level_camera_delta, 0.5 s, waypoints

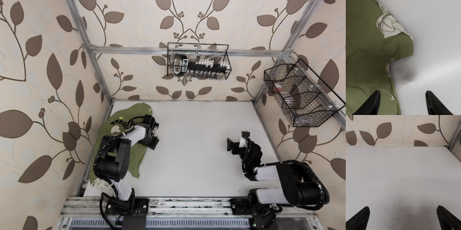R 389 799 486, -2 32 95, 100 0 2, 93. L -125 846 479, 5 97 22, 91 5 -41, 63. Camera 890, 1 76 64, 100 -2 0

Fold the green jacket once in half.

R500500500 L502502497499502500501
